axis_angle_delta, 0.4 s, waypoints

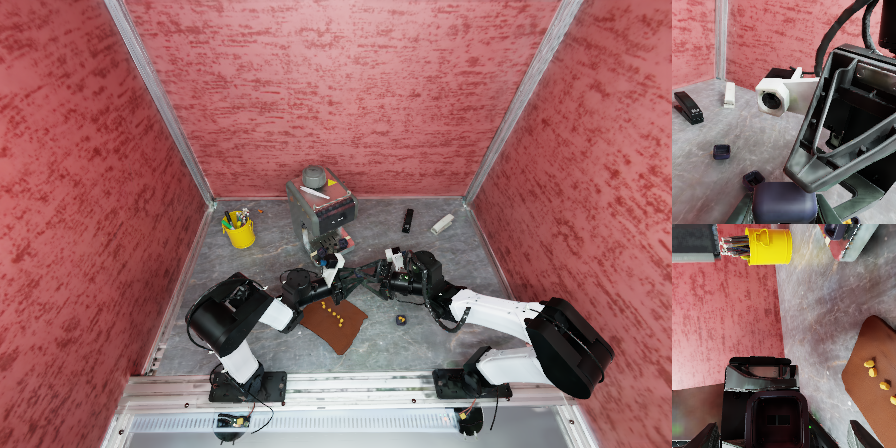R 249 -14 170, 33 89 -31, -8 -30 -95, 64. L 255 6 166, 37 -93 -3, -91 -37 17, 30. Camera -139 79 870, 64 -2 -77, -2 -100 1

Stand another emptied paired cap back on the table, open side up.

right position: 0.3 0.1 0.2; rotation: 0.39 -0.78 -0.49 1.0; gripper: 6.0
left position: 0.0 0.0 -0.1; rotation: 0.59 0.80 -0.01 0.1; gripper: 1.9
